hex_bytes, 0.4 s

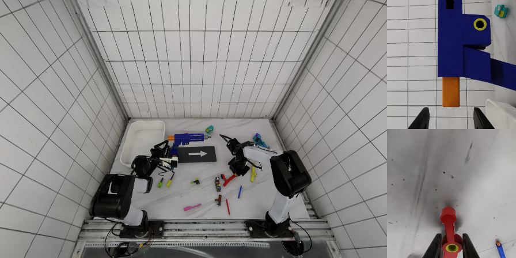R 251 867 396, 4 100 -6, 68 -7 -73, 21. L -145 705 486, 49 -3 87, -1 100 3, 42. Camera 893, 0 76 65, 100 0 0

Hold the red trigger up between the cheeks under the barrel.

7F68028067FD7FF800FFF8008008008008008008D5
